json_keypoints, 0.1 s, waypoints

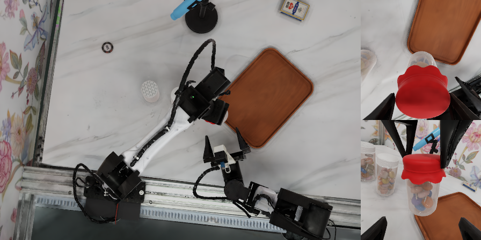R 211 -19 114, 94 33 -9, 34 -89 31, 93. L 278 27 174, 2 -32 -95, -27 -91 31, 70. Camera 131 116 1333, 9 0 -100, 11 -99 1
{"right": {"points": [98.3, -59.1, 124.5, 191.5, 31.1, 96.0, 230.5, -69.4, 131.3]}, "left": {"points": [275.7, 66.0, 287.1, 266.4, -14.1, 187.4, 290.5, 68.2, 159.8]}}

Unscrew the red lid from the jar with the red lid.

{"right": {"points": [116.0, -54.4, 123.8, 209.2, 35.7, 95.1, 248.2, -64.7, 130.6]}, "left": {"points": [275.9, 65.3, 287.3, 272.0, 4.8, 181.0, 284.9, 49.4, 166.3]}}
